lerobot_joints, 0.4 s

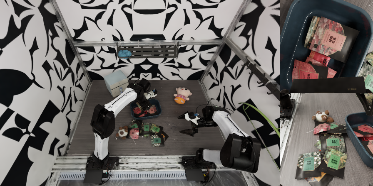R joints -13 74 48 -80 -66 -109, 183 -187 184, 7 91 -40, 100 -8 0, 86. L joints -35 112 101 -60 8 25, 354 26 156, 18 -30 -94, -87 -48 -2, 77. Camera -124 71 883, 63 -1 -78, -1 -100 0
{"right_j1.pos": -12.5, "right_j2.pos": 74.5, "right_j3.pos": 47.7, "right_j4.pos": -80.5, "right_j5.pos": -65.8, "right_j6.pos": -109.1, "right_grip.pos": 98, "left_j1.pos": -35.1, "left_j2.pos": 111.9, "left_j3.pos": 101.4, "left_j4.pos": -59.7, "left_j5.pos": 8.5, "left_j6.pos": 25.1, "left_grip.pos": 87}

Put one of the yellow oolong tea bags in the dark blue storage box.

{"right_j1.pos": -12.5, "right_j2.pos": 74.5, "right_j3.pos": 47.7, "right_j4.pos": -80.5, "right_j5.pos": -65.8, "right_j6.pos": -109.1, "right_grip.pos": 100, "left_j1.pos": -28.0, "left_j2.pos": 117.2, "left_j3.pos": 97.9, "left_j4.pos": -56.0, "left_j5.pos": 19.0, "left_j6.pos": 50.6, "left_grip.pos": 87}
